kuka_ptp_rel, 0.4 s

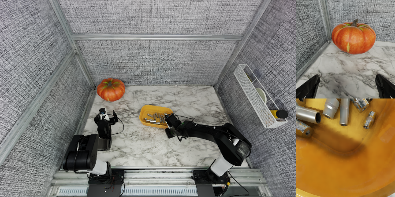R joints 41 96 50 -22 6 17, 276 -93 17, 35 14 -93, 38 -93 1, 40. L joints 2 87 14 63 -12 -2, 366 350 124, 96 23 -18, 23 -97 0, 92. Camera -109 66 872, 63 0 -78, 0 -100 0

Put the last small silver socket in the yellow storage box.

R: PTP_REL {A1 0.01, A2 -0.03, A3 0.00, A4 -0.16, A5 0.08, A6 0.06}
R: GRIP(39.6)
